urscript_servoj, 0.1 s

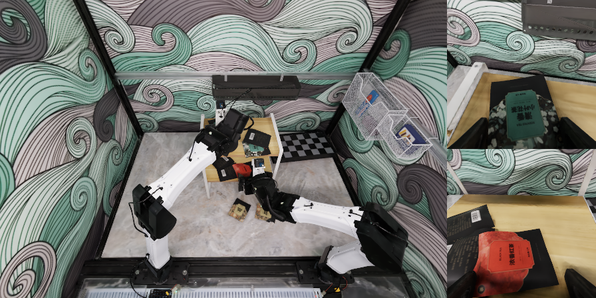R joints 51 85 46 11 34 23, 330 -40 179, 89 23 -39, 21 -97 -9, 93. L joints -40 106 113 -49 -42 -30, 434 83 345, 86 14 -49, 17 -99 1, 77. Camera -131 74 890, 64 0 -76, 0 -100 0
servoj([0.8934, 1.4858, 0.7963, 0.1884, 0.5850, 0.3979]) # right
rq_move(1) # right
servoj([-0.6939, 1.8430, 1.9774, -0.8529, -0.7289, -0.5320]) # left
rq_move(44) # left

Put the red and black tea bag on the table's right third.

servoj([0.8634, 1.5327, 0.8367, 0.2033, 0.5341, 0.3697]) # right
rq_move(0) # right
servoj([-0.6945, 1.8459, 1.9694, -0.8708, -0.7201, -0.5286]) # left
rq_move(65) # left
